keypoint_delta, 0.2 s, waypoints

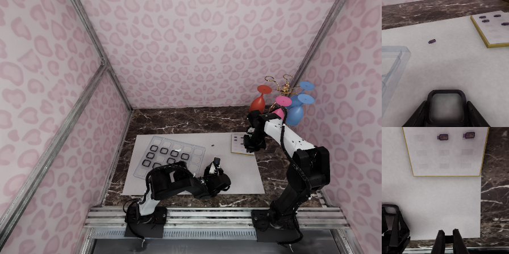R 273 767 415, -9 100 -4, 98 8 -17, 12. L 93 870 371, 20 46 86, 97 4 -25, 47. Camera 887, -4 79 61, 100 5 0

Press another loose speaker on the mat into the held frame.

R501500499511501501487499505 L502455513460497510544501489
